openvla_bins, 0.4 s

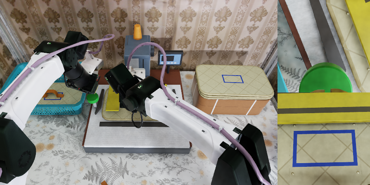R -6 21 701, 4 -1 100, 100 0 -4, 51. L -171 -11 725, 15 36 92, 93 27 -26, 0. Camera 704, -2 -66 -75

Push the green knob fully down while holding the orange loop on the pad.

127 122 159 129 128 129 112 128 128 128 128 128 128 1
